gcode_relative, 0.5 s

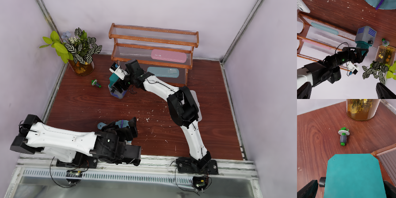R 421 144 128, 31 74 -60, 91 -41 -3, 88. L 130 64 229, 86 -7 -50, -9 95 -30, 88. Camera -135 -40 883, 51 0 -86, 4 -100 2

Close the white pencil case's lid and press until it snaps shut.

T1 G91 G1 X-24.6 Y-81.2 Z13.0 A-1.0 B8.0 C-3.3 S88.3
T2 G91 G1 X0.0 Y0.0 Z0.0 A0.0 B0.0 C0.0 S87.9
